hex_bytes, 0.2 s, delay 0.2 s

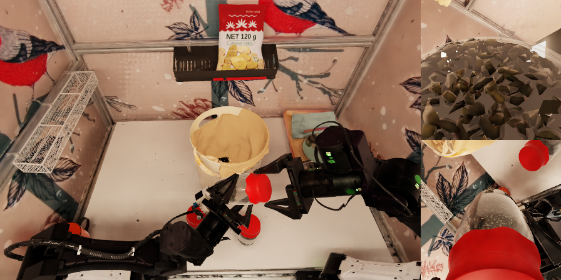R 113 482 261, -78 58 23, 31 68 -66, 76. L 67 518 276, 65 -24 73, -53 -83 20, 75. Camera 876, -2 77 64, 100 2 0

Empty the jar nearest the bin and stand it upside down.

8108007FF7F880E8013FB8008008008008008004FE
